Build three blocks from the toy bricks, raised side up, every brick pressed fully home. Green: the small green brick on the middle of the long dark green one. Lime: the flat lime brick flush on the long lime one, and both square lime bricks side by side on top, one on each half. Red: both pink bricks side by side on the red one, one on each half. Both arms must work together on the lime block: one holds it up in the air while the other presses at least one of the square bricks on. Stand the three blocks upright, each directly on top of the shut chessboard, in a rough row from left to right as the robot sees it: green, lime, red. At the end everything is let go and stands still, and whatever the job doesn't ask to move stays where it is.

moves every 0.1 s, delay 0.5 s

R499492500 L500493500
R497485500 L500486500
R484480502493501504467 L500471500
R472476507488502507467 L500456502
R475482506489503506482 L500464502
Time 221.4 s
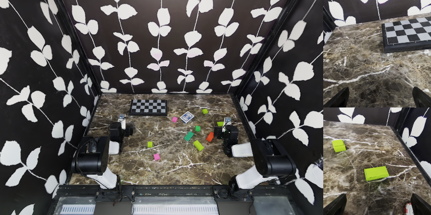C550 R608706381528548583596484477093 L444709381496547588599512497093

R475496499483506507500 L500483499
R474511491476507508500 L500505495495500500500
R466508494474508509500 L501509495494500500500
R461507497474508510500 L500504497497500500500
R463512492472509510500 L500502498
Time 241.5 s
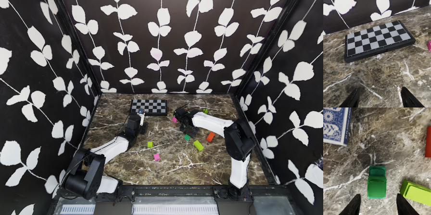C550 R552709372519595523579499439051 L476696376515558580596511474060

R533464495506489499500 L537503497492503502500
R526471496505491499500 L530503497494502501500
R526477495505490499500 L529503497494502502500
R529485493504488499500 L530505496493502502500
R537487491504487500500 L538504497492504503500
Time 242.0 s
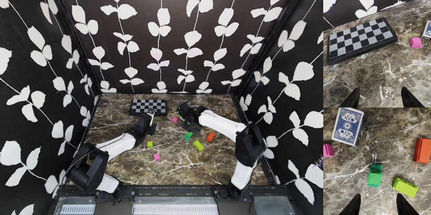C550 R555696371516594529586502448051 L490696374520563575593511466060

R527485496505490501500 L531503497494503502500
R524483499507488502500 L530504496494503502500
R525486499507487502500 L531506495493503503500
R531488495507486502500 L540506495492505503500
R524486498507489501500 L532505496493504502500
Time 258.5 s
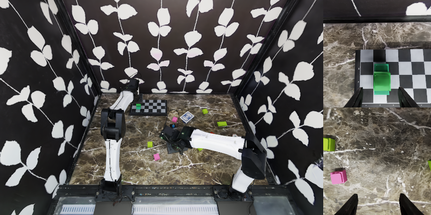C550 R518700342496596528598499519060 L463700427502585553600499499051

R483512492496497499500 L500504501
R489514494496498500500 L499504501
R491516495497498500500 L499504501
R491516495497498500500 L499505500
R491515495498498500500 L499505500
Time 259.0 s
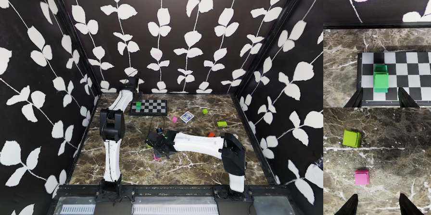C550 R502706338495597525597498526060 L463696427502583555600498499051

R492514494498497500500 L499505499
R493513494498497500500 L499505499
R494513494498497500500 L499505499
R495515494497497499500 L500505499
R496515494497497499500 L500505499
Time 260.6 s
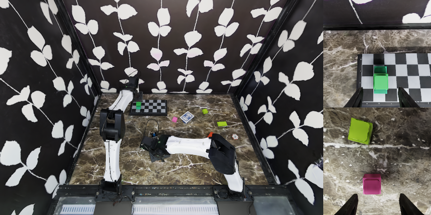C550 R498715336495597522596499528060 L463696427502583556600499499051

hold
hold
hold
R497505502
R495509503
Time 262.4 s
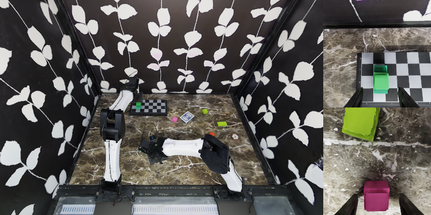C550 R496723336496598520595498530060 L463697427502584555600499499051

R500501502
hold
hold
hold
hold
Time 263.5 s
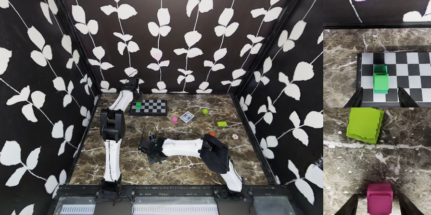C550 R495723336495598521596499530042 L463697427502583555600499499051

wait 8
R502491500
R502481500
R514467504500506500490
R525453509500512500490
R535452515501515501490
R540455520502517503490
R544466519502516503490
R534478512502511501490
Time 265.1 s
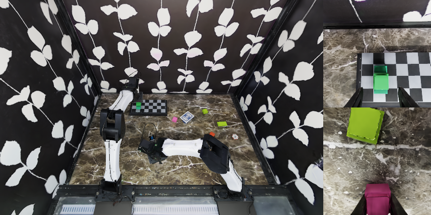C550 R495723336496598520596498529031 L463697427502583555600499499051

R533483512502510500490
R534483514503511501490
R541482517503513501490
R530480517504511503490
R529479518505511503490
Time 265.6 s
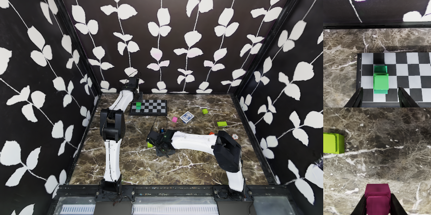C550 R511713343500598520600499510031 L463697427502583555600499499051

R531481517505510503490
R539483518504512502490
R530482517504510502490
R529482518505510502490
R531483517505510502490
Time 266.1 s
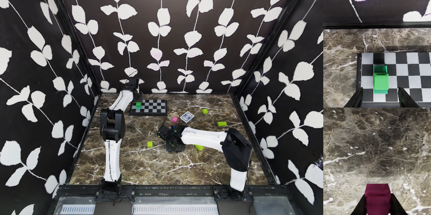C550 R524712347503598518600497496031 L463697427502583555600499499051

R539484517504512501490
R530483516504510502490
R530483516505509502490
R533485515504509501490
R539485516504511501490
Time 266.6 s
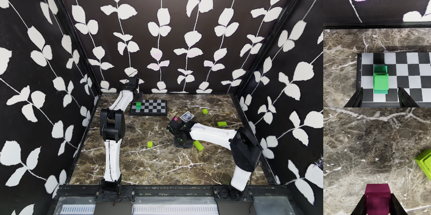C550 R537712352506598517598497482031 L463697427502583555600499499051

R530484515504509501490
R530484514504508501490
R532485514504508500490
R539485516503509500490
R532486513503507500490
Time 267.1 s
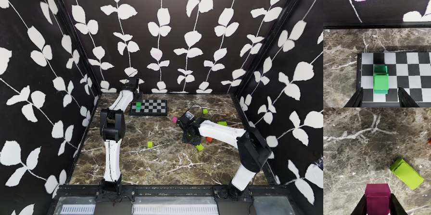C550 R552710358509598517594498466031 L463697427502583555600499499051

R531486513503507500490
R532487513503507500490
R535487514503508500490
R531487512504507500490
R523491510504505501490
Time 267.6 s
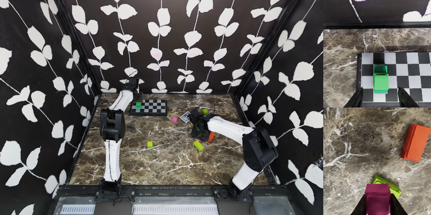C550 R567710364511598516587498451031 L463697427502583555600499499051

R518494509504503501490
R516496508503502500490
R515496509503502500490
R511496508503501500490
R509498507
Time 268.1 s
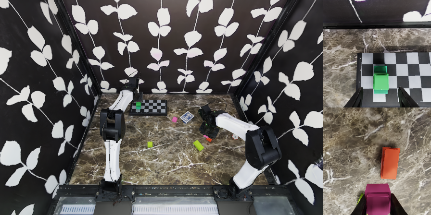C550 R580710367514598514581497441031 L463697427502583555600499499051

R509499505502500500490
R509500504
R509500504501501500490
R508500505
R504499504
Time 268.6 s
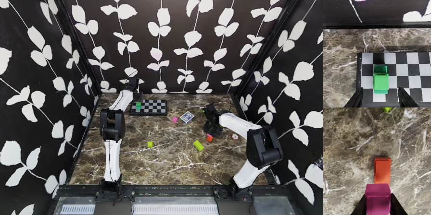C550 R585710369514598515578498437031 L463697427502583555600499499051

R502498503
R500497502
R500497502
R501497502
R501497502
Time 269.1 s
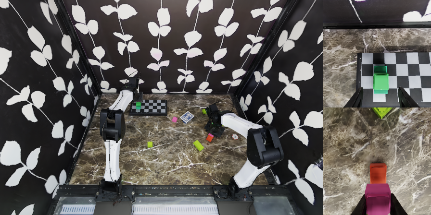C550 R588711370515598515576499435031 L463697427502583555600499499051

R500497502
R500497502
R500497502
R500497502
R500497502
R500497502
R500497502
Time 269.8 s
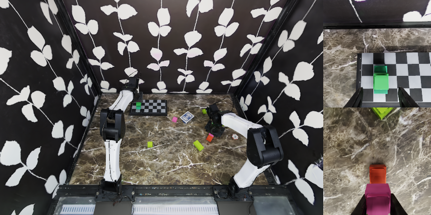C550 R588711371514598515577499436031 L463697427502583555600499499051

R500498501
R500498501
R499498501
R499498501
R499498501
R500498501
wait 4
R504502500499501500490
R509505500498501500490
R508505500
R507509499
R503512499
R502514498497499500490
R502517498
R502519498497499499490
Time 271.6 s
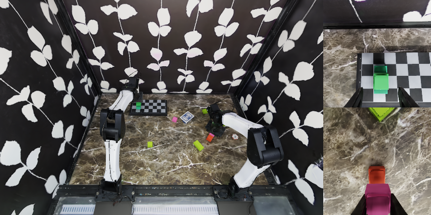C550 R590711371514598515576499435031 L463697427502583555600499499052

R502519498
R501516499498500499490
R501515499499500500490
R502514497
R502514495
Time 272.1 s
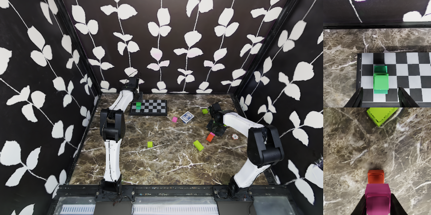C550 R591712373514598516576500435031 L463697427502583555600499499052

R502514493496500499490
R501514493496499499490
R502514492496499499490
R501513493496500499490
R501509496
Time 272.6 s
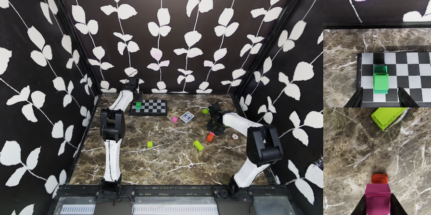C550 R591712375513597519576503435031 L463697427502583555600499499052

R500504499
hold
hold
hold
R501501498
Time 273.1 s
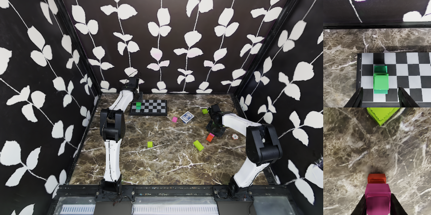C550 R591716373514598516577500436031 L463697427502583555600499499052

R501504496499500500490
R501505495498500499490
R500504499499500500490
R499504502501500500490
R499503502
R500503502
R500503501
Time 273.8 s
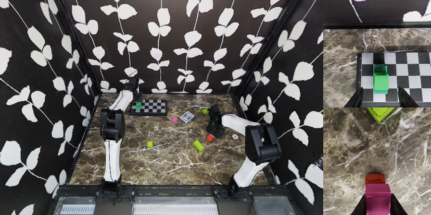C550 R591717372514598515577499436031 L463697427502583555600499499052

R500503500
R500503500
R500503500
R500503500
R500503500
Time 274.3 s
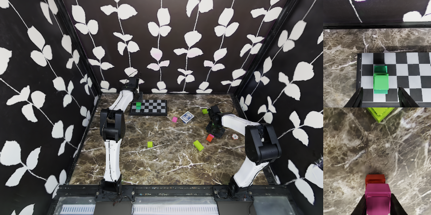C550 R591717372514598516577500436031 L463697427502583555600499499052

R500503499
R500503499
R500503498
R501503500
R501503501
R500503502
R500503504499500500490
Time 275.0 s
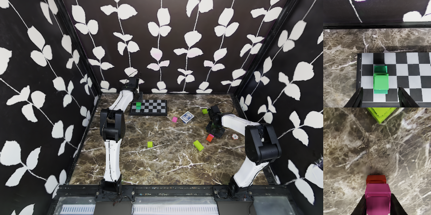C550 R591717373514598517577500436031 L463697427502583555600499499052

R500503506
R499502506
R498500506500500501490
R498499507
R499503500498500501490
R499506495496500501490
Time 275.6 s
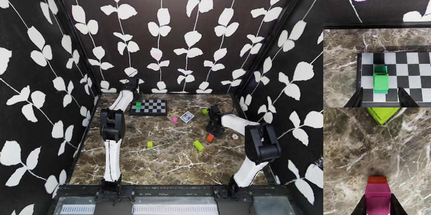C550 R591718374514597517576500436031 L463697427502583555600499499052

R499509491494500501490
R499512488493500501490
R499514486492500501490
R499515484491500501490
R499516484491499502490
R499517482490499502490
R499519480489500502490
R499521478488500502490
R499521478488500501490
R500520478488500501490
R500520479488500501490
R500520479488500501490
R499520479488500501490
R499520479488500501490
R500520478488500501490
R500520478489499501490
R500510490494500501490
R500500501500500500490
R499491500
R499482499
R485470501499498501490
R471458505500496501490
R458460509501495501490
R453470507501495501490
R456482503499497500490
R472490499
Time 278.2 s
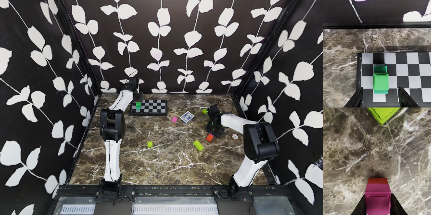C550 R591717373515598514576498436031 L463697427502583555600499499052

R472489502499500499490
R468487505501500499490
R460486509502499499490
R467487507
R469488506501499499490
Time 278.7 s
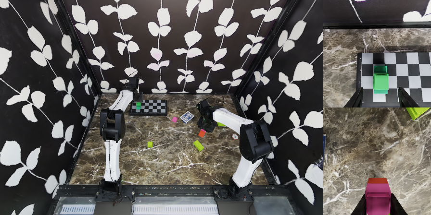C550 R573710377512598517582500443031 L463697427502583555600499499052

R470488506501499499490
R463487509502498499490
R469488505
R468488504501498498490
R469487505501499498490
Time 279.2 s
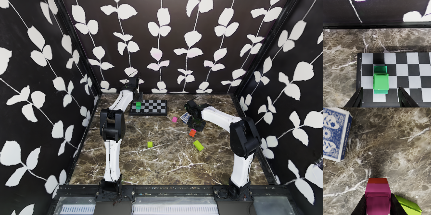C550 R559710379511598517584500446031 L463697427502583555600499499052

R462487509501498498490
R471488504
R471491502500498498490
R472492502500499498490
R468493505501498498490
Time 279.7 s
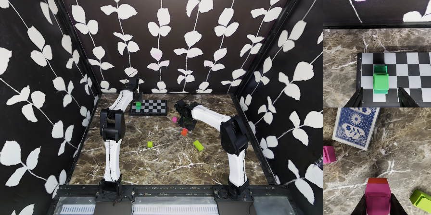C550 R544710383510598518586500450031 L463697427502583555600499499052

R473493502
R483498499
R492501499
R496504501501500498490
R497500502
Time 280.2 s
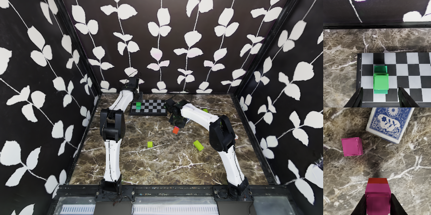C550 R529711386509598519589501454031 L463697427502583555600499499052

R497499502
R497499502
R498501502
R499503500
R499503500
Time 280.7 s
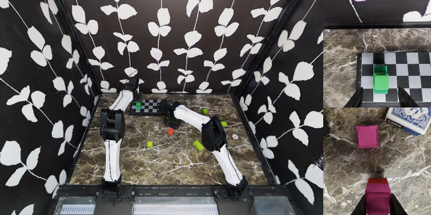C550 R524716386510598517589499455031 L463697427502583555600499499052

R499502500
R499501501
R500500500
R501501499
hold
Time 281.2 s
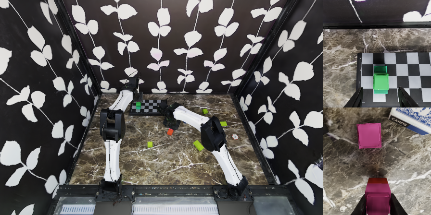C550 R523718386509598518589500455031 L463697427502583555600499499052

hold
hold
hold
hold
hold
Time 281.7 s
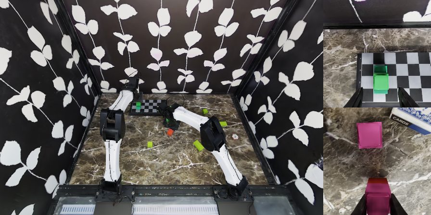C550 R523718386510598519590500455031 L463697427502583555600499499052

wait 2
R501501499500500499522
R501501499500500499522
R501500499500500499516
R500497500
R500496500
R500496500
R500496500
R500496500
R500487500
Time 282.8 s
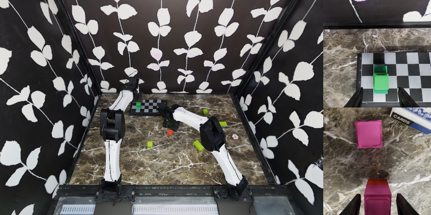C550 R523719386510598519590499455051 L463697427502583555600499499052

R499477500
R500464501502499500500
R503456500503498500500
R506454498503497500500
R515450496503495501500 L507501497500501500492
R521443496505494502500 L514502494500501500492
R527437496506494503500 L520503491500502500495
R524449498505495503500 L517502491
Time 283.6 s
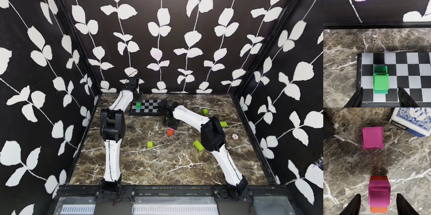C550 R523713387510597520590499456051 L463697427502583555600499499052

R532462498505495502500 L522498489501501499500
R538473496504495501500 L525492489503501499500
R543475494504494501500 L531491486503501499500
R531472501506495503500 L527489489503501499500
R529469503508494505500 L528489489503501499500
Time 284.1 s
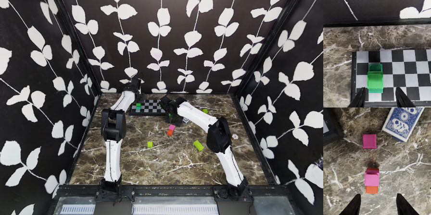C550 R528698385508597524592502461051 L468700425503585553600499496044

R531472501508493505500 L527491488503500499500
R538476497507493504500 L530493484503501500500
R530476500507494505500 L523492488
R528475501507493506500 L527492488503501499500
R528477499507492506500 L527491488503500499500
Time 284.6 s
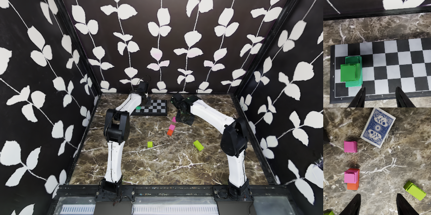C550 R542692382509597524593500464051 L481701420506585553600499491044

R534478496506492506500 L530493485503500499500
R527479498506493506500 L524492487
R526477499507492506500 L526492487503500499500
R527478498507491505500 L527492487503500499500
R533479495507491505500 L530493486503500500500
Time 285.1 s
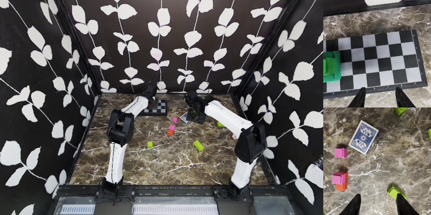C550 R557687380508596528595501468051 L492703415507585553599499488044

R527480497507492505500 L523494488
R512483499507493505500 L527495487502501500500
R498488502505493505500 L528497486501501500500
R493492502504494504500 L532498485
R494493502504496504500 L536502485501501500500
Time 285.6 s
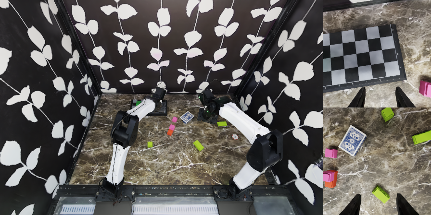C550 R572682378505595531596504472051 L504703410509584553599499484044

R495493502504497504500 L537508484500501500500
R495493502504497504500 L532516485499501501500
R496493502504498504500 L520519490
R497493501504498503500 L511522495
R498495501503499502500 L506522499500498501500
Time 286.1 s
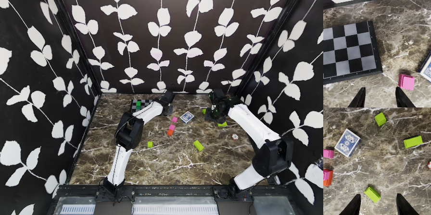C550 R576680378503594533597505476051 L518701403513583555598498479044

R499498501 L504522500
L503523500
L502525498499499502500
L502525497
R501502500 L502525496498500503500
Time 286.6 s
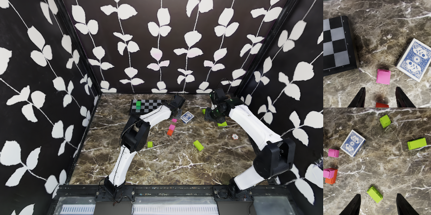C550 R575678378498593536597510479051 L528705398515583553597498476044

L501524496498500503500
L500524496
L500522496
L498519496
L498517496
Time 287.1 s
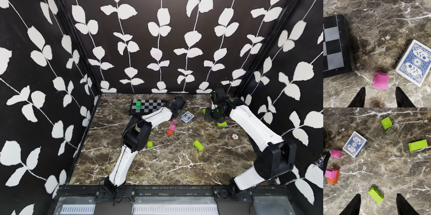C550 R574677378498593537597510479051 L530709399516582555597497476044

L497516496
L497516496
L497516496
L497514496
L498510498
